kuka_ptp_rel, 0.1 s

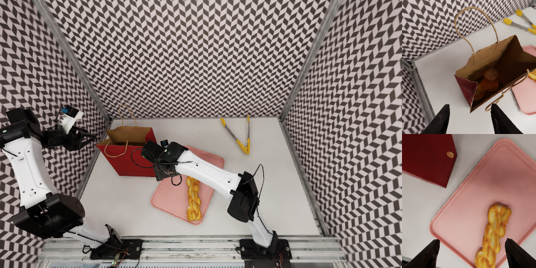R joints 61 119 122 -75 15 40, 263 80 180, 35 12 -93, 32 -95 0, 82. L joints 35 92 110 -82 46 56, 340 391 335, 66 -41 -63, -53 -85 -1, 49. Camera -104 -58 878, 63 1 -78, 0 -100 -2

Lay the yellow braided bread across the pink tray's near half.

R: PTP_REL {A1 -0.27, A2 -0.88, A3 -2.98, A4 0.26, A5 -1.12, A6 1.41}
R: GRIP(81.3)
L: GRIP(50.1)
